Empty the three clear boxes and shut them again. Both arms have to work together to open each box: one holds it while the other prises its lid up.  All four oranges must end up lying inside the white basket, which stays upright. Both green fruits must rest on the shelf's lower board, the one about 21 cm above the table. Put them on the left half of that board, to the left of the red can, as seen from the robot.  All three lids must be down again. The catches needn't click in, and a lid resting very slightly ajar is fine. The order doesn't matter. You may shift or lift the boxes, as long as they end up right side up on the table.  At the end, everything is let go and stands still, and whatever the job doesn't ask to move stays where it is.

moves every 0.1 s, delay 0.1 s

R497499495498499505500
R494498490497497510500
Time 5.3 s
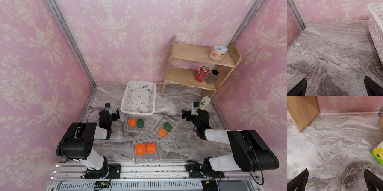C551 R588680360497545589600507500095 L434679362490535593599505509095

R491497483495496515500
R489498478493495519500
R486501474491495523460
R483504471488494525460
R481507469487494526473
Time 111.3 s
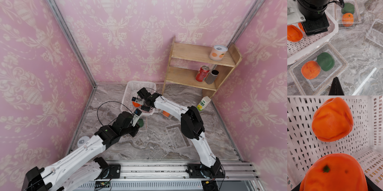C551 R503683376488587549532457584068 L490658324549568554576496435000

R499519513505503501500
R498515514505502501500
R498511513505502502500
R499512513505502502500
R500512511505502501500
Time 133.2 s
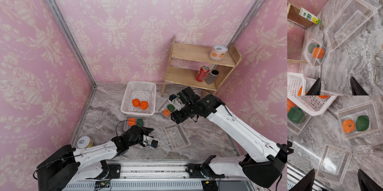C551 R549646328480594528584502553074 L516671311580547538490572432049

L524503489524520501500
L524504490524520501500
L525505490524520501500
L525505491524519501500
L519500493518515499500
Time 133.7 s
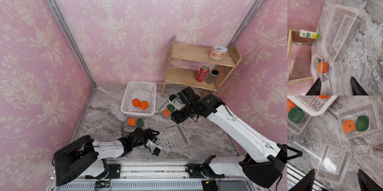C551 R549646328480594528584502553074 L524677307584544531472586457049

L519497495516513498500
L519495497515512497500
L520498497514511498500
L518499496511510498500
L516496497509508497500
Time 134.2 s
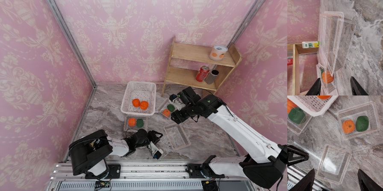C551 R549646328480594528584502553074 L529680307587541528465590474049

L515496497508508497500
L514498498507507497500
L514499497507507498500
L513500497506507498500
L510498496504506498500
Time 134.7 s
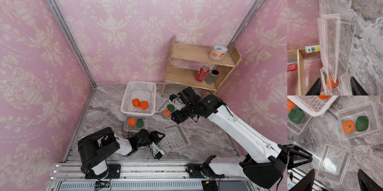C551 R549646328480594528584502553074 L532681307588539526464592484049

L508497496503504498500
L506496496502503498500
L505497496501503498500
L504498497
L504498498
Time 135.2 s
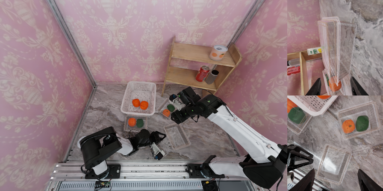C551 R549646328480594528584502553074 L533681307589537525465593487049

L504499498
L503499498
L501499498
hold
hold
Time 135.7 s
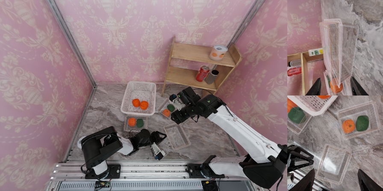C551 R549646328480594528584502553074 L534680306590536524466593488049

hold
hold
L508504500
L516507501500498501500
L520508503
L519507507500497500500
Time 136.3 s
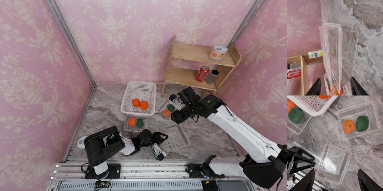C551 R549646328480594528584502553074 L538682305590537521465593489049

L515506511499496500500
L514506512499496500500
L509504509499496500500
L504503506499496500500
L499503504499496500495
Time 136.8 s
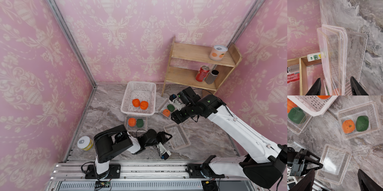C551 R549646328480594528584502553074 L544684307590537522465593489049

L499502504499496500495
L498503504499497500490
L498503504499497501490
L498503504499497501490
L498502503499498501490
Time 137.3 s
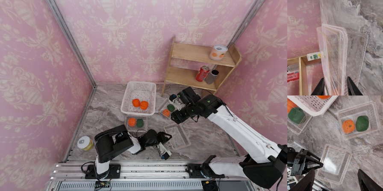C551 R549646328480594528584502554074 L544684307590536524466593488035

L499501502499499500490
L499501501500499500490
L499501500500500501490
L499501500500500501490
L499501500500500500490
